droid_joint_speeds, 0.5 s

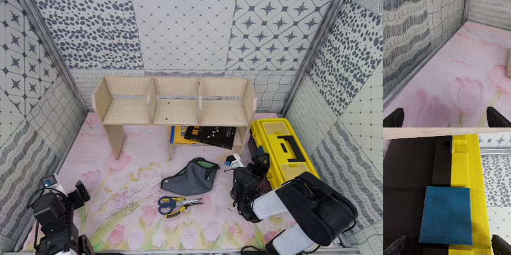R joints 29 89 14 63 71 -77, 309 -309 133, 75 -65 -9, 5 -7 100, 88. L joints 28 14 6 -14 0 0, 212 418 118, 82 43 -38, 47 -88 1, 88. Camera -117 -17 799, 68 -2 -73, -2 -100 1

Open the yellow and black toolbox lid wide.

[0.00, -0.20, 0.06, -0.29, 0.03, 0.02, 0.00, 0.00, 0.00, 0.00, 0.00, 0.00, 0.00, 0.00]
